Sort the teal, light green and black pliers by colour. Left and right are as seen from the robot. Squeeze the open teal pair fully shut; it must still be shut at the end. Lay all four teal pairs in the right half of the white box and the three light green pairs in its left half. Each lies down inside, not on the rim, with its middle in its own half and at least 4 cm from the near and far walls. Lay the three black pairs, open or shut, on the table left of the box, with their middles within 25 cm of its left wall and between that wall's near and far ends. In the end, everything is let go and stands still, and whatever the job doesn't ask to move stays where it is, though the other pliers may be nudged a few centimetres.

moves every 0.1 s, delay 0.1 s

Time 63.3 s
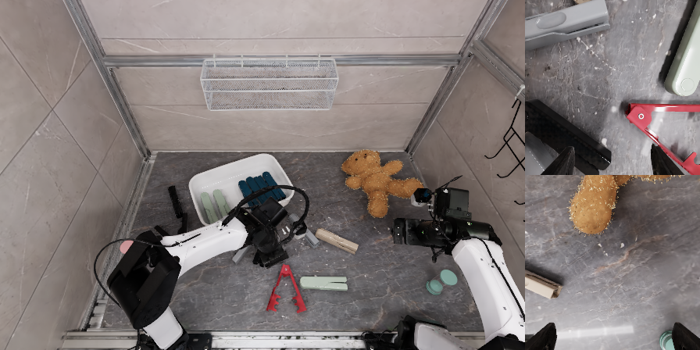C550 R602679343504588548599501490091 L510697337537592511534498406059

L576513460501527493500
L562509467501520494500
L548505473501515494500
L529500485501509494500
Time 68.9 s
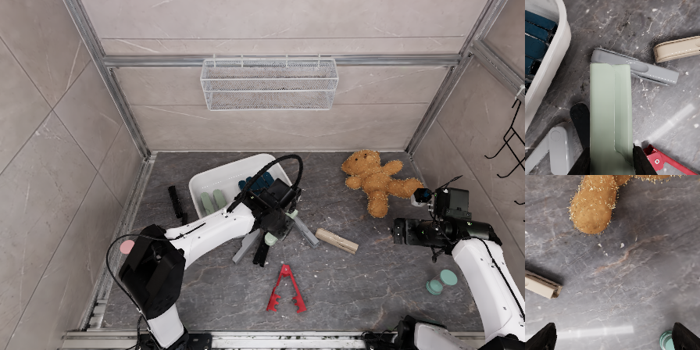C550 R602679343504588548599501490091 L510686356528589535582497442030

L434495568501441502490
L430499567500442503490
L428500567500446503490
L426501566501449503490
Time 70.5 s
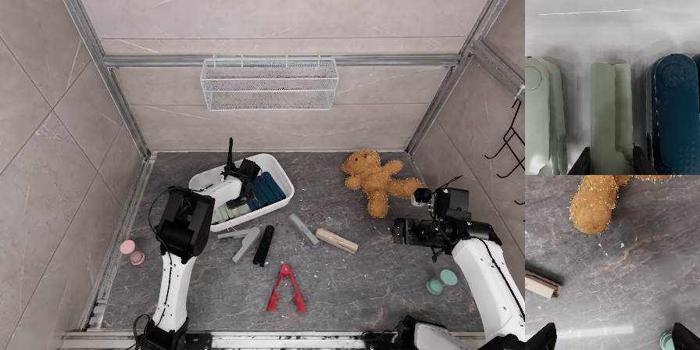C550 R602679343504588548599501490091 L473713395485590541591497540030

L491503503501498504490
L492503502500498504490
L495503501500499503490
L497502501
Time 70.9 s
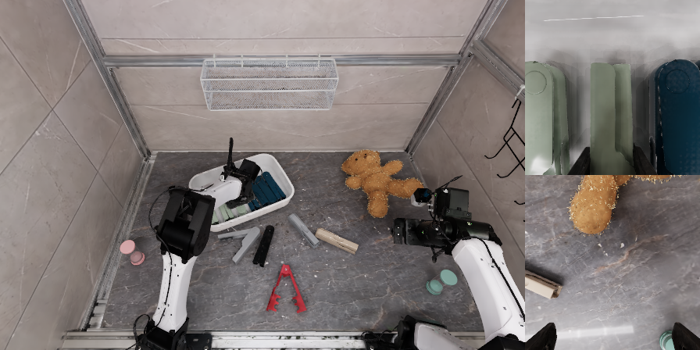C550 R602679343504588548599501490091 L472714396482589542591499541030

hold
hold
hold
hold
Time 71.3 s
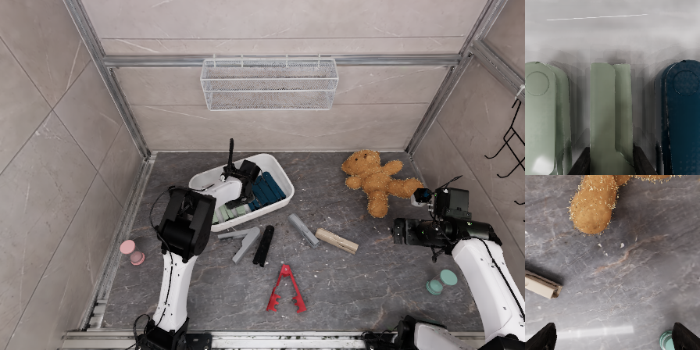C550 R602679343504588548599501490091 L472714396481589541591500542030

hold
L500499501500500499514
L500499501500500499510
L500499501500500500507
hold
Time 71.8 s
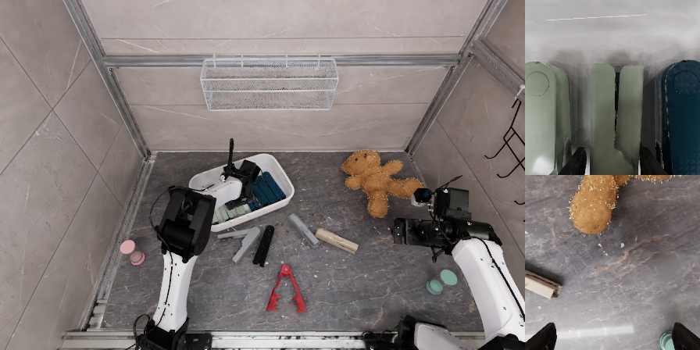C550 R602679343504588548599501490091 L472714396481589541591500542040

hold
hold
L500501498
L501485498501500499500
L502468498502500499500
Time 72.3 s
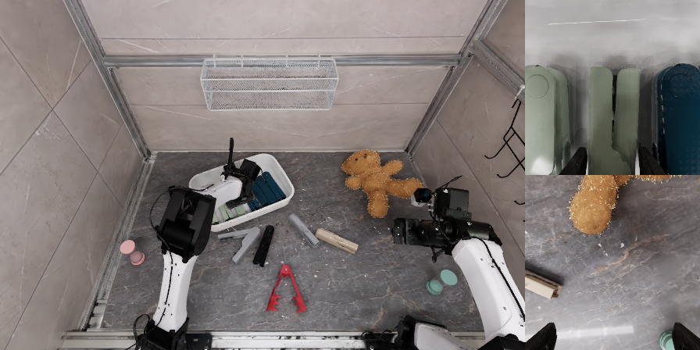C550 R602679343504588548599501490091 L472714396481589542591500542039

L506447489
L511427482504500498500
L519419466504505498500
L527421452503510498500
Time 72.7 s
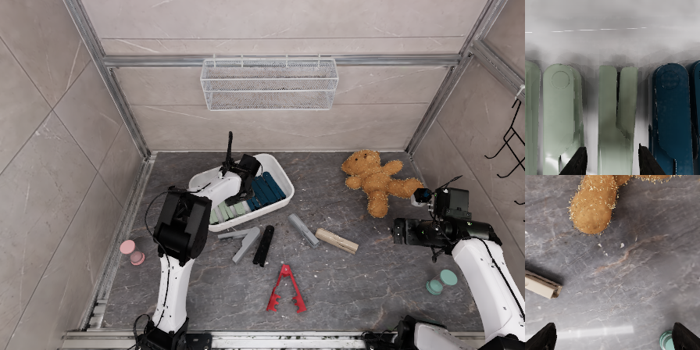C550 R602679343504588548599501490091 L473704394481589542591500542039

L534446435501521500519
L534473423498530502519
L534505419497538503511
L538519426498543501500
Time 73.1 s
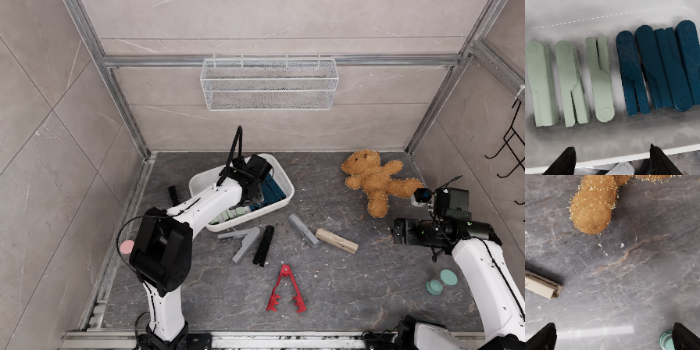C550 R602679343504588548599501490091 L482687375491588547597498522057

L541527437500542499500
L544528445502540496500
L539524459503531495500
L532521469503522495500
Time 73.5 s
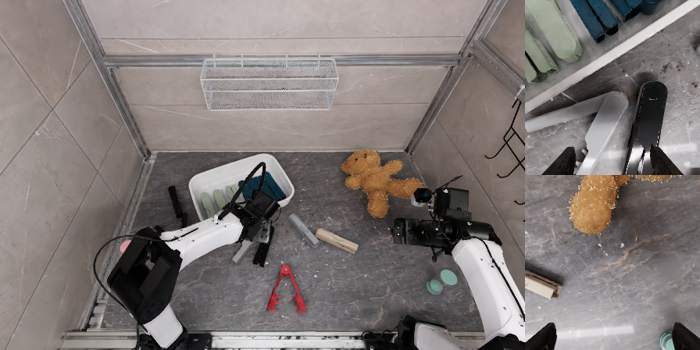C550 R603679343504588548599501490091 L491699353504591542599503484058

L523508486504513494500
L517499495504508494500
L511495499503505495500
L509495497502504496500
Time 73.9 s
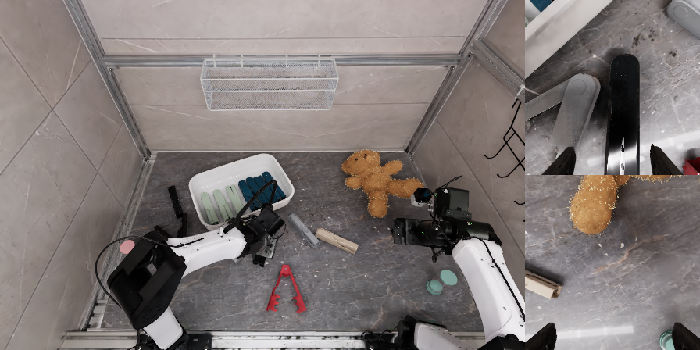C550 R603679343504588548599501490091 L496704348510590542596502472058

L507496496501504496500
L506496495501504496500
L505496495500503497500
L504496497500502498500
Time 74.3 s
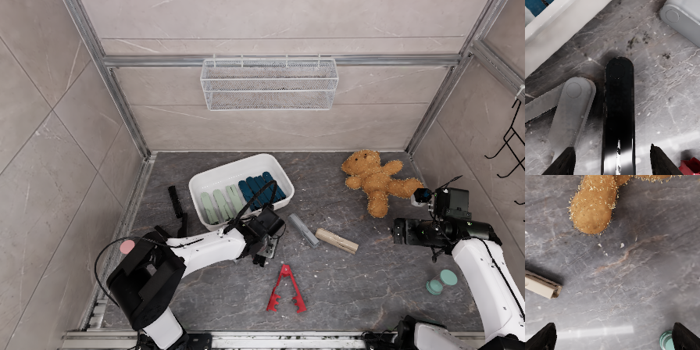C550 R603679343504588548599501490091 L497703348513589543595501470058

L503497499
L501498500
hold
hold
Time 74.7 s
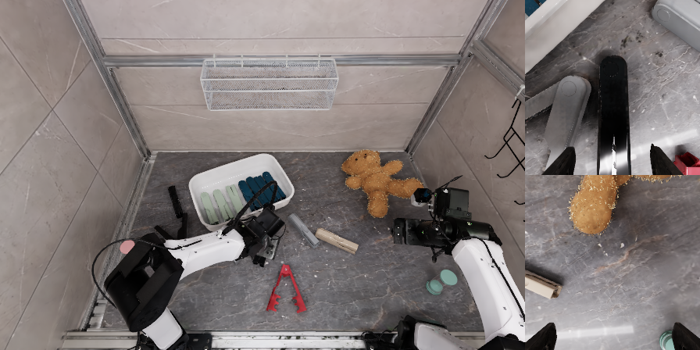C550 R603679343504588548599501490091 L498703347515589542595499468058

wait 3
L503511507
L506523514499500501500
L506531514
L504535511
L501528510
L499525508
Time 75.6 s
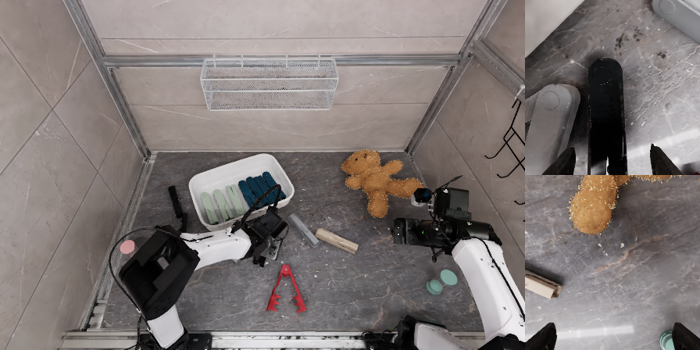C550 R603679343504588548599501490091 L500709350515590542594500467058

L497522506500499500500
L496519504500499500500
L496514503
L495512502
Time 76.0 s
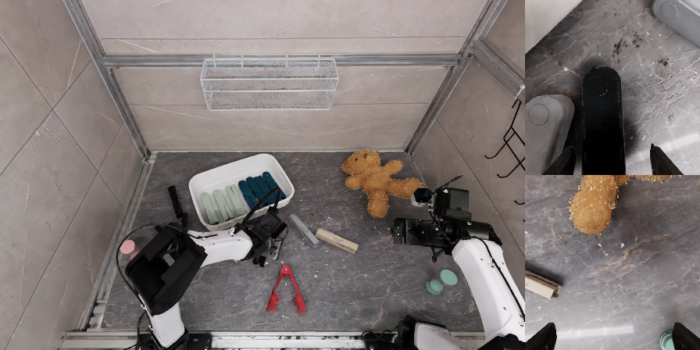C550 R603679343504588548599501490091 L501712351517589543594498467058

L494513501
L493513500498499502500
L493514499498499502500
L493512498498499502500
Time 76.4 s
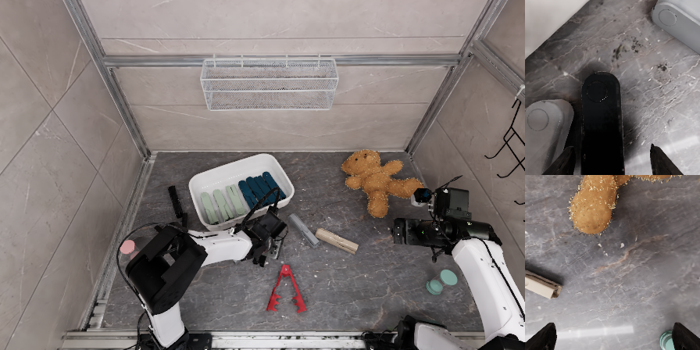C550 R603679343504588548599501490091 L501713352517588544594498467058

L496508498
L499502500
hold
hold
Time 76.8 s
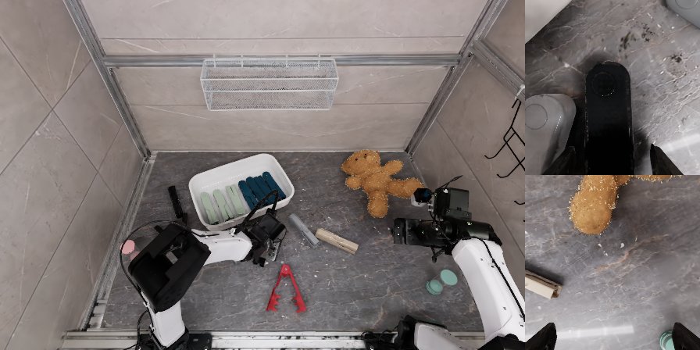C550 R603679343504588548599501490091 L500715351516589543595499468058

hold
hold
L500500500500500500460
L500500500500500500460
L500500500500500501474
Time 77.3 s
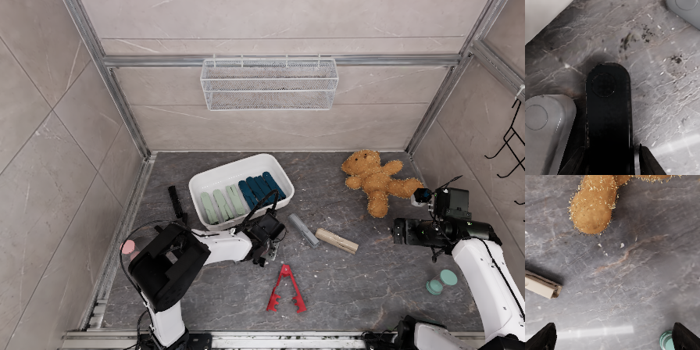C550 R603679343504588548599501490091 L500715352516589543595499468035

L500500500499500501485
L500500500499500501485
L500500500499500501485
L501485501500500500490
L501471501501500499490
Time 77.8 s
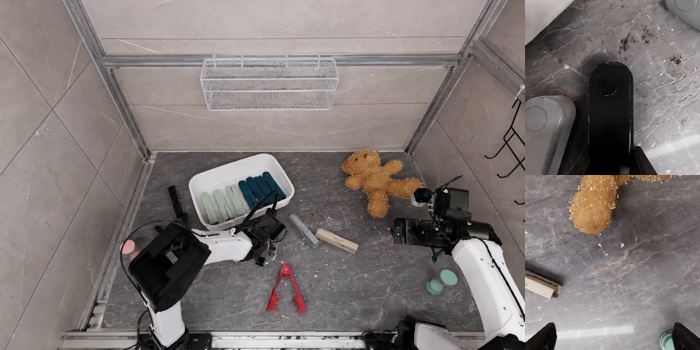C550 R603679343504588548599501490091 L500715352516589543595499468030

L497447502502498498490
L495424504503497497490
L482411510503493497490
L467411512502490498490
